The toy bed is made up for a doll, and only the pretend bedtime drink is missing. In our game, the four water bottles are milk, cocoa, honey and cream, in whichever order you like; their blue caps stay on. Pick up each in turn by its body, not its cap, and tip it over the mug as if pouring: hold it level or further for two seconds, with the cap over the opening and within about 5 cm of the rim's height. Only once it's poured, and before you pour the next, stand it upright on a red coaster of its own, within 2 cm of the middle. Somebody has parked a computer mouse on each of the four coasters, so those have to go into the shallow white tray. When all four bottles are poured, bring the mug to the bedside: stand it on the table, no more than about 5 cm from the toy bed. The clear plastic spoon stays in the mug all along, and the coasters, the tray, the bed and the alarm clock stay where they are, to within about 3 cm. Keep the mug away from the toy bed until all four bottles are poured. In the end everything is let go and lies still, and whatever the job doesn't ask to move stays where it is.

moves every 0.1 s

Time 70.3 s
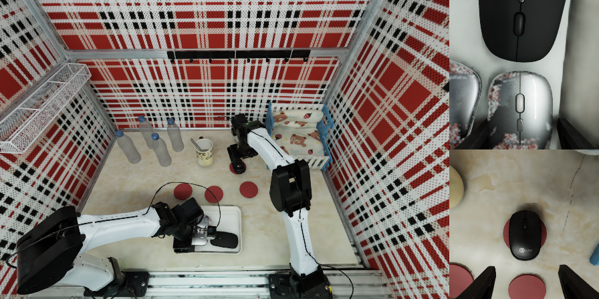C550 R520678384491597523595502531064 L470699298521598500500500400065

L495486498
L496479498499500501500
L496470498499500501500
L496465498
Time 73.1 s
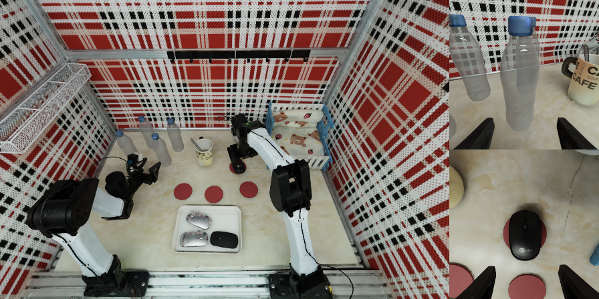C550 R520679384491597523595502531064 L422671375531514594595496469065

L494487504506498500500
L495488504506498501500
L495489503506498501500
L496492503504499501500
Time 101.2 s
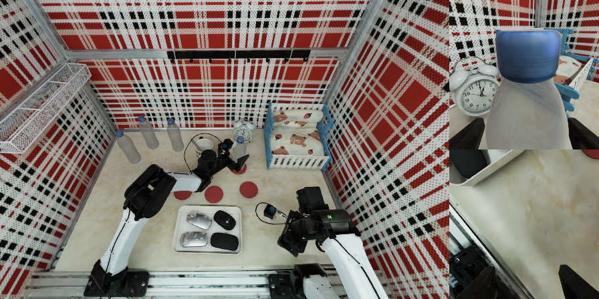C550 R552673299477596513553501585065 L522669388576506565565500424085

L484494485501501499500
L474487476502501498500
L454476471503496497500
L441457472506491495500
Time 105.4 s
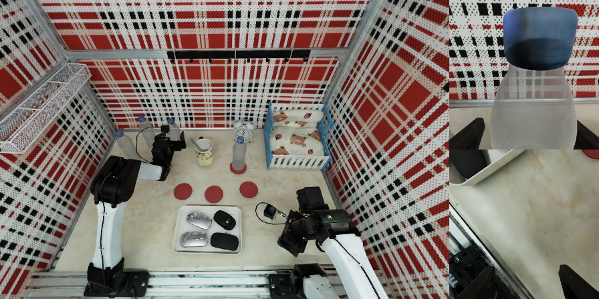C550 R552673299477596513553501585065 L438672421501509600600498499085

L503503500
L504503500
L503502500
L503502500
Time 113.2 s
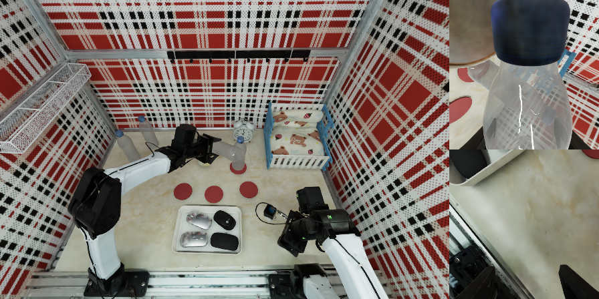C550 R552673299477596513553501585065 L497655383573548548516419557058

hold
hold
hold
hold
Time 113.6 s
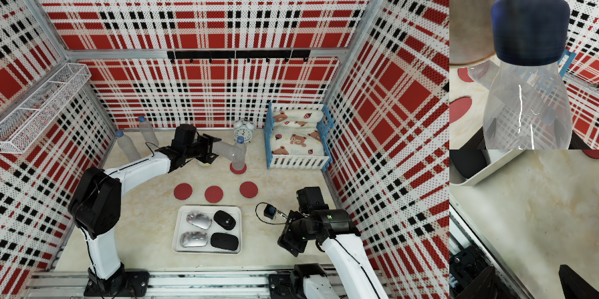C550 R552673299477596513553501585065 L497655383573548548516419557058

hold
hold
hold
hold
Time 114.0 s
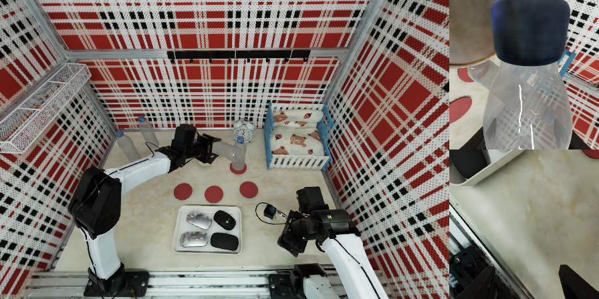C550 R552673299477596513553501585065 L497655383573548548516419557058

hold
L500498499501501502490
L499497498501502504490
L498478499516507507490
L497459500531512509490
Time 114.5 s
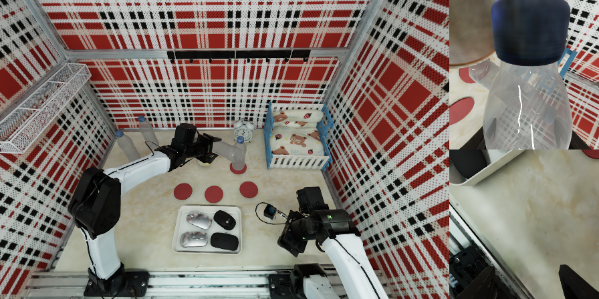C550 R552673299477596513553501585065 L497655383573549548521418553058

L490457491544516513490
L483455481552519514490
L473458472558521516490
L469460473562521517490
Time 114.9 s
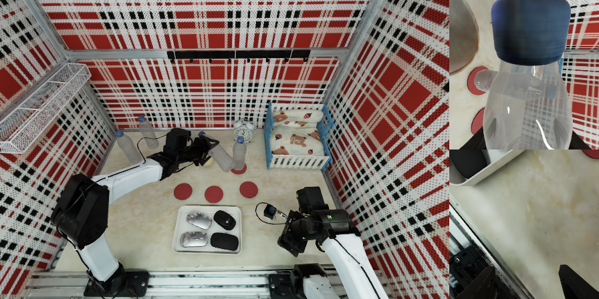C550 R552673299477596513553501585065 L492651376575541552541410512058

L465466472565521518490
L465471469566521518490
L464474465567522519490
L465474464568521519490
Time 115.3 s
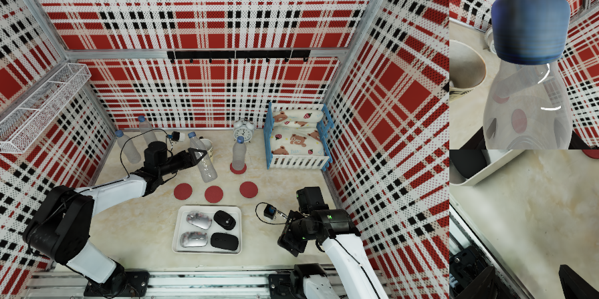C550 R552673299477596513553501585065 L479651368578528555555427459058

L465475461570521519490
L465478459571520520490
L464482459567518519490
L464486461563515518490
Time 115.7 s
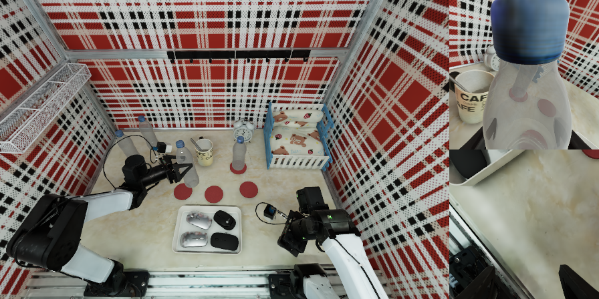C550 R552673299477596513553501585065 L465652359583514554555472422058

L470497469549510513490
L477507476537506509490
L489518483522504505490
L496529488511503504490
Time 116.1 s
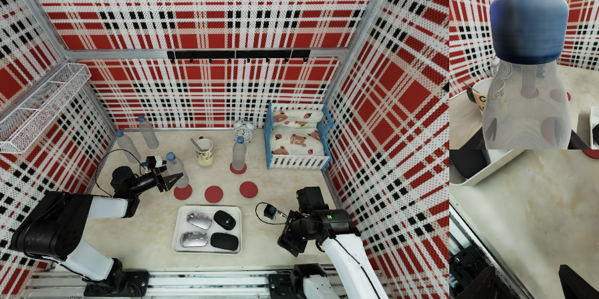C550 R552673299477596513553501585065 L458657354585505553553501415058

L499526491506502503490
L499520492505501502490
L499514493505501501490
L499513492503501501490
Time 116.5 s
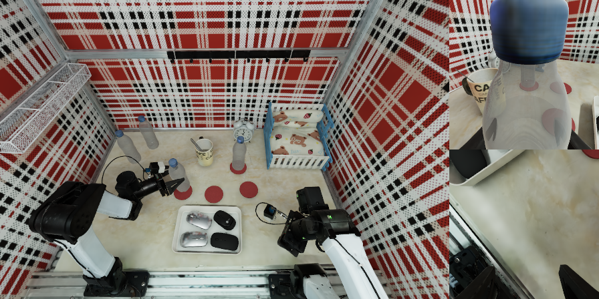C550 R552673299477596513553501585065 L458664354585506552552502414058

L498512493501500501490
L497513494499499501490
L497516495496498501490
L496519497494497501490
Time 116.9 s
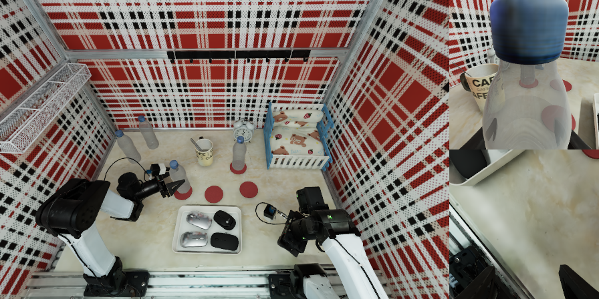C550 R552673299477596513553501585065 L458668354585507552552501415058

L496515497495497501490
L496511496496497501490
L496508496497498501490
L497508495497498501490
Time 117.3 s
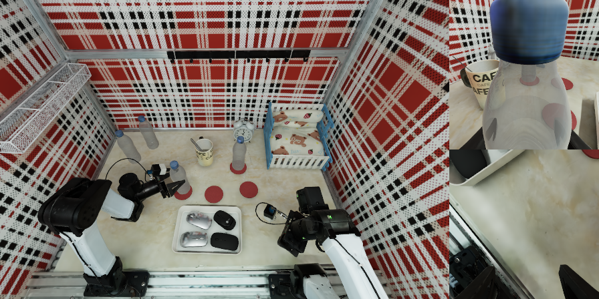C550 R552673299477596513553501585065 L458669354585508553553500415058

L497507495
L497507495
L497506496
L498502498
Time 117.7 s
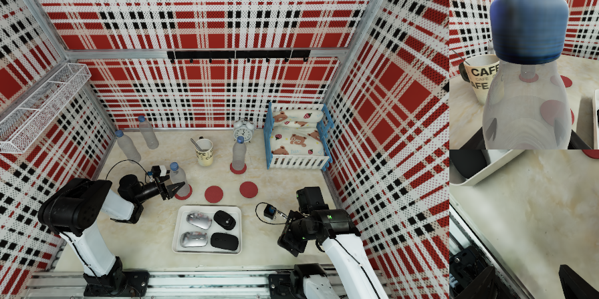C550 R552673299477596513553501585065 L457671353584510553554497416058

hold
hold
hold
L499500499501500500529
L499500500501500500529
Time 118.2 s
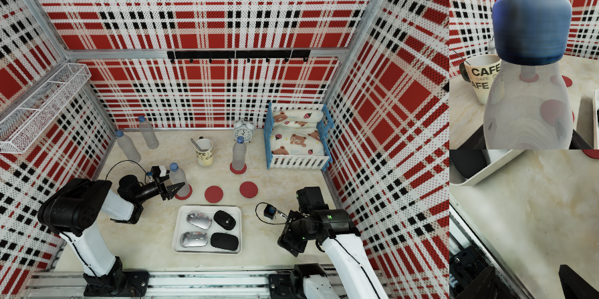C550 R552673299477596513553501585065 L457671353584510553554498416060

L499500500500500500525
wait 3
L501500494500503500500
L500501488499506500500
L488500478498508500500
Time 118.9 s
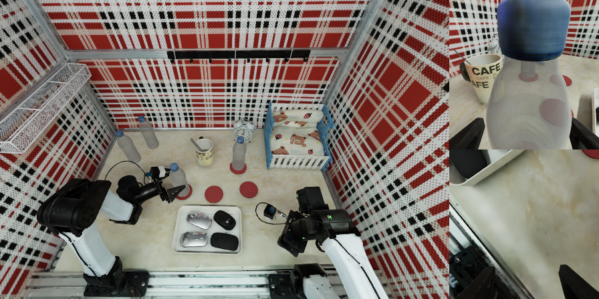C550 R552673299477596513553501585065 L456671352584510553553498415085

L477498470497509500500
L462493470497504500500
L454490472498501499500
L449491490499492499500
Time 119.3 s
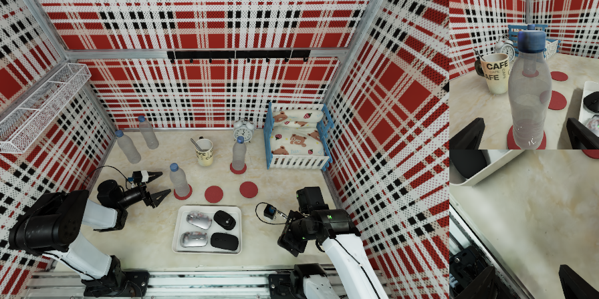C550 R552673299477596513553501585065 L441667346582509556557500418085

L447495508499486500500
L441501527497478499500
L433502541497472499500
L425503552498467499500
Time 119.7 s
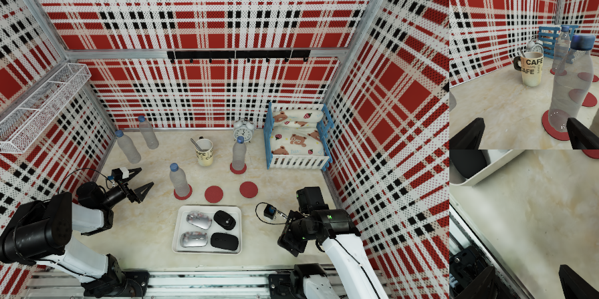C550 R552673299477596513553501585065 L421665353565509575575502434085

L421506556497464497500
L420508555497464496500
L419507555498464496500
L429505549499469497500
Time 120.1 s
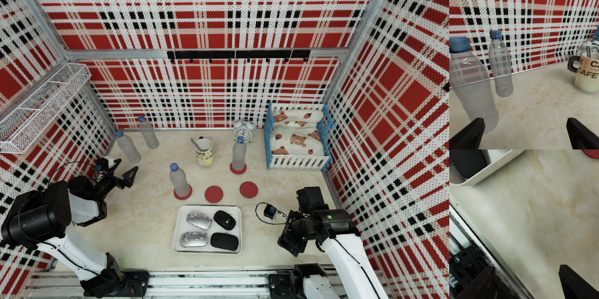C550 R552673299477596513553501585065 L400666368539510591592501461085

L439505542500474497500
L458506530500482497500
L470507521499488497500
L483507512499493497500
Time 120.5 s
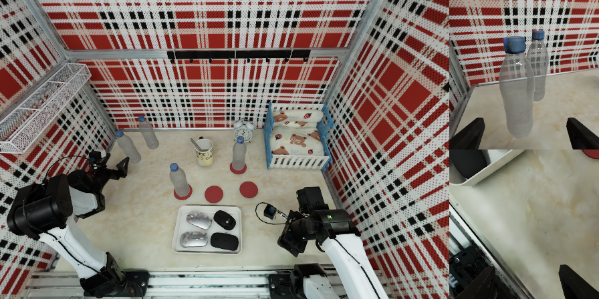C550 R552673299477596513553501585065 L385667379519508598598501480085

L490505507499496497500
L494507505499498497500
L495507504499499497500
L496507504499499497500
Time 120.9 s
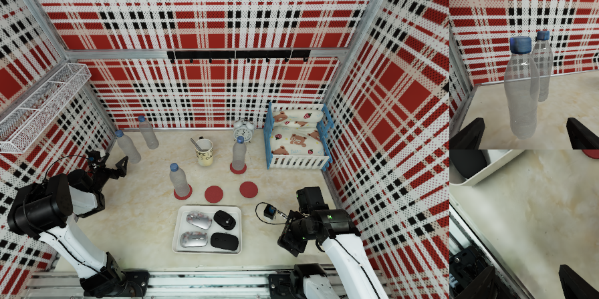C550 R552673299477596513553501585065 L383667380517508598599501483085

L496505504
L497504503
L498501502
hold
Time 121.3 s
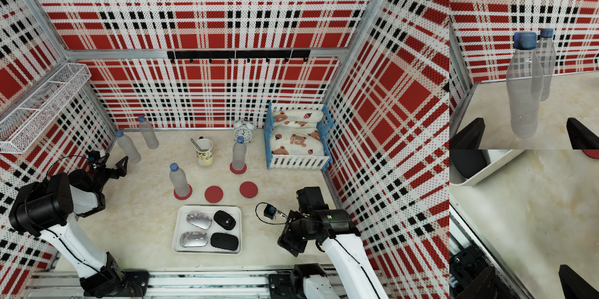C550 R552673299477596513553501585065 L382668381516509598599498484085

hold
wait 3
L499502503499499500500
L497503505499498500500
L499508518498497500500
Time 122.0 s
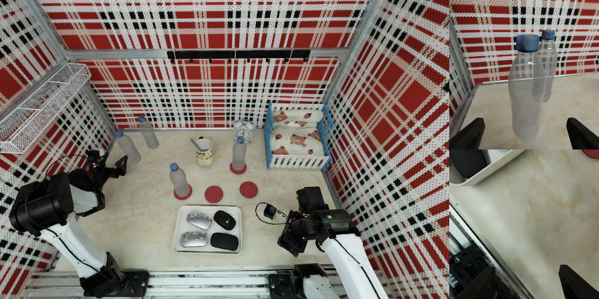C550 R552673299477596513553501585065 L381668382515508599599499485085

L503513530497497499500
L509514541497499499500
L517515544497502499500
L516512536498502499500
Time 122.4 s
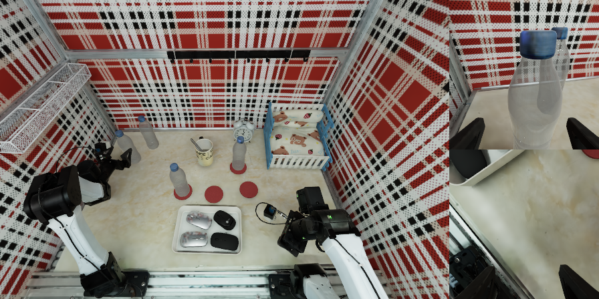C550 R552673299477596513553501585065 L383670395515507599599500485085

L512511526497502499500
L508510516497501499500
L507508511
L507507507
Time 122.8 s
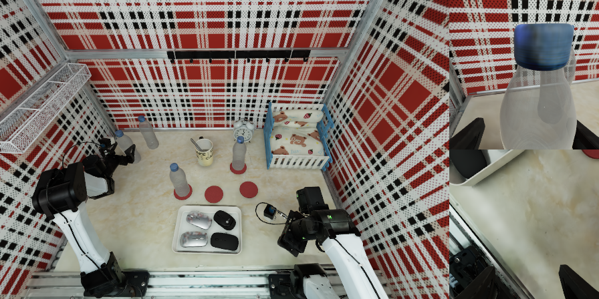C550 R552673299477596513553501585065 L384670400515506599599500485085

L508507503497501499500
L507507502497501499500
L507507501497501499500
L507507501497502499500
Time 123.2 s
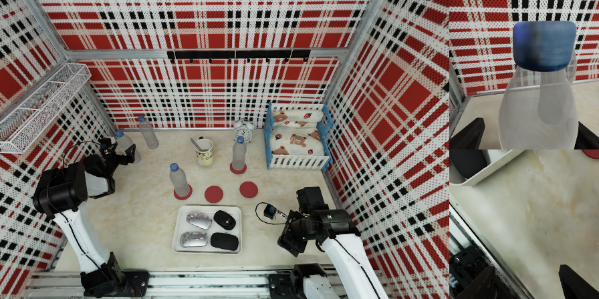C550 R552673299477596513553501585065 L384671401515507599599500485085

L507506501497502499500
L506506501
L504504501
L502502501
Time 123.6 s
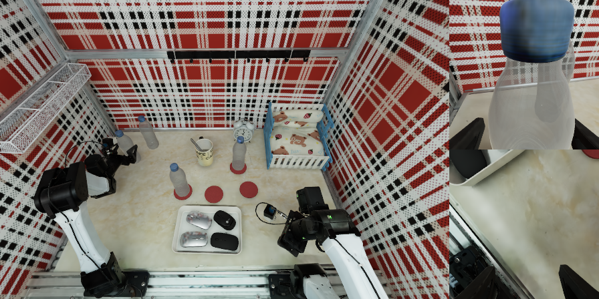C550 R552673299477596513553501585065 L386672401516509598599498484085

hold
hold
hold
hold
L500499500501500500460
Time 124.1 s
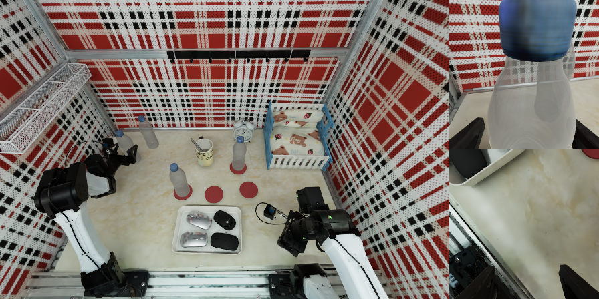C550 R552673299477596513553501585065 L386672401516509598599498484076

L500499500501500500460
L500499500501500500460
L500499499501500500460
L500499500501500500460
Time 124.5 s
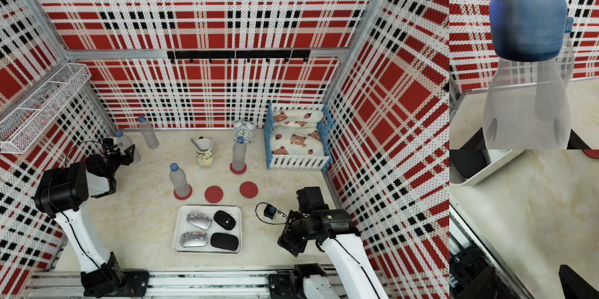C550 R552673299477596513553501585065 L386672401516509598599498484057

L499500500501500500460
L499502499498499499490
L500503499495499498490
L500494499492499496490
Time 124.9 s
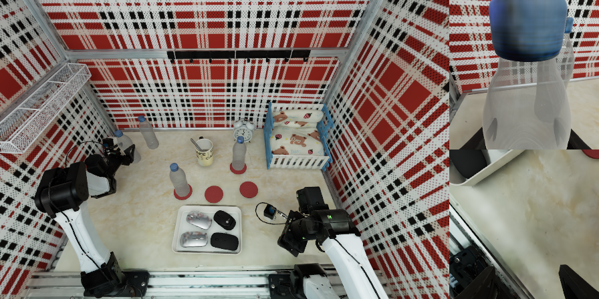C550 R552673299477596513553501585065 L386672401516509598599498484057

L501485498490498493490
L514477495484497485490
L526471492481497479490
L552465487478499473490
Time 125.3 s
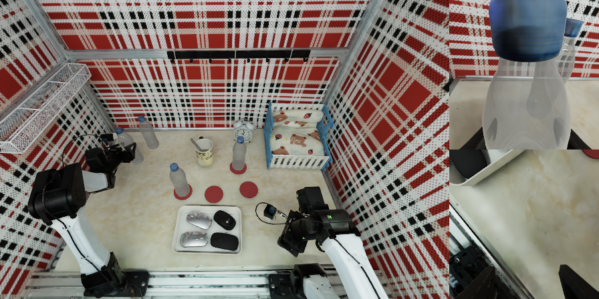C550 R552673299477596513553501585065 L388671401515521597598485488057

L570462482477499470490
L580463478476499468490
L582467475475499467490
L579469475474498467490
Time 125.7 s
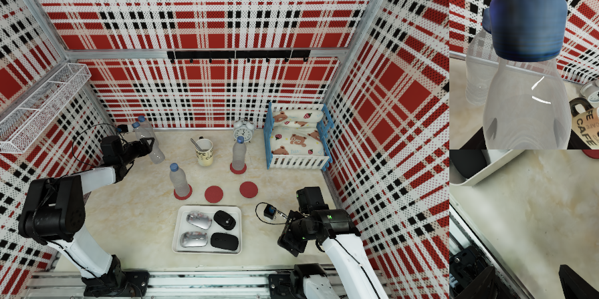C550 R552673299477596513553501585065 L419661395529539587587452492057

L576465478474496467490
L576458480476496467490
L578454480477496467490
L578454480477496466490
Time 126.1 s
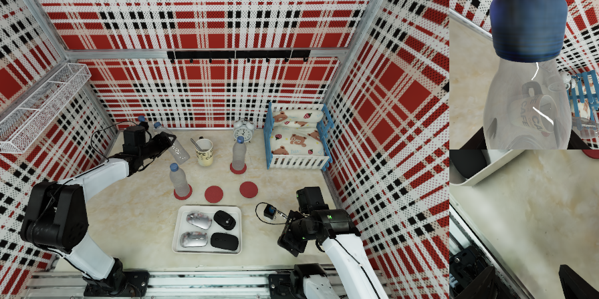C550 R552673299477596513553501585065 L447654390544551574569428508057

L579456482476495466490
L581460484475495465490
L583467487473495464490
L582483489470496464490
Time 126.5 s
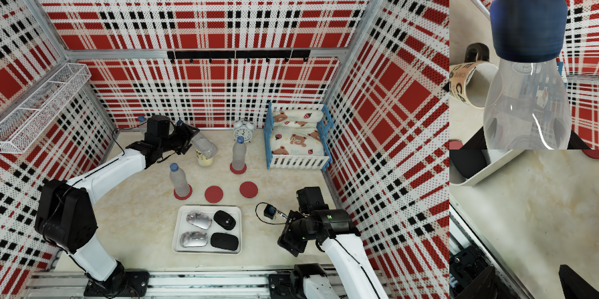C550 R552673299477596513553501585065 L476643386560549563543414527057

L579494490468497464490
L560506491473498471490
L544512492480498477490
L524511495488498484490
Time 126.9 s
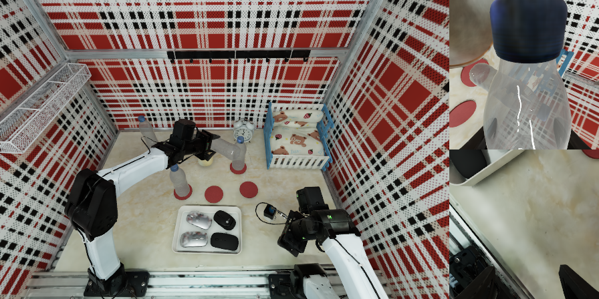C550 R552673299477596513553501585065 L496652383570552550523418553057

L512507498495499489490
L504503498498500492490
L502501498500501494490
L503495499501501495490
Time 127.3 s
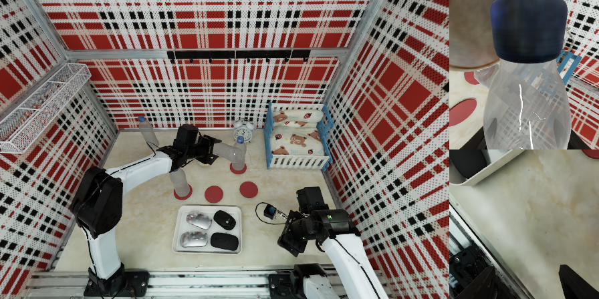C550 R552673299477596513553501585065 L497658383570552548518421559057

L503490499502502495490
L503487500503502495490
L502487500503502495490
L503487499503502496490
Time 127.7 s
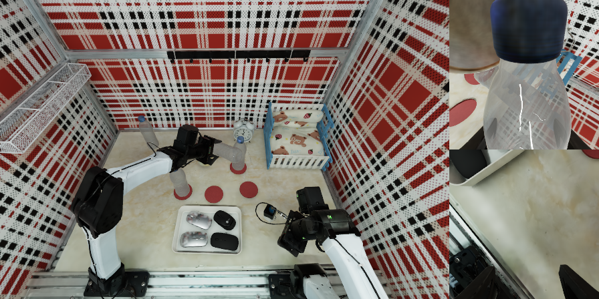C550 R552673299477596513553501585065 L497658383571552548518421559057

L502488499503502496490
L501489499503502496490
L501490499502501497490
L500490500
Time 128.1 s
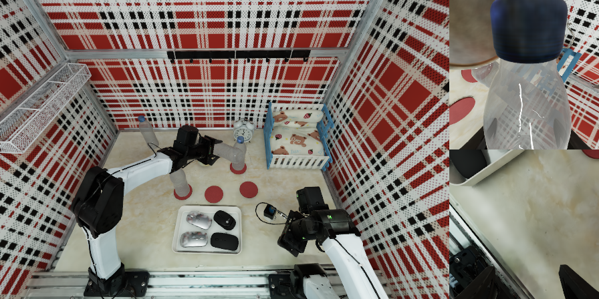C550 R552673299477596513553501585065 L498657382573550547517420558057

L499490501
L498491501
L498491501
L498492501
